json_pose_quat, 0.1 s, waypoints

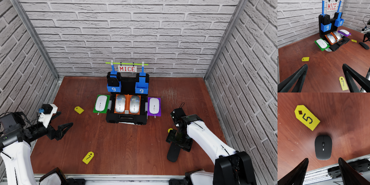R 185 -257 73, -1 0 -100, -45 -90 1, 74. L 239 291 244, 71 -57 -40, -63 -78 0, 91. Camera -119 -43 881, 63 -1 -77, 0 -100 2
{"right": {"position": [0.185, -0.257, 0.073], "rotation": [0.003, 0.973, -0.229, -0.005], "gripper": 0.074}, "left": {"position": [0.239, 0.291, 0.244], "rotation": [0.181, 0.790, -0.277, 0.516], "gripper": 0.091}}

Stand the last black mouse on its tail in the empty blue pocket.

{"right": {"position": [0.186, -0.257, 0.049], "rotation": [0.002, 0.974, -0.228, -0.003]}, "left": {"position": [0.239, 0.292, 0.245], "rotation": [0.180, 0.789, -0.278, 0.517], "gripper": 0.092}}
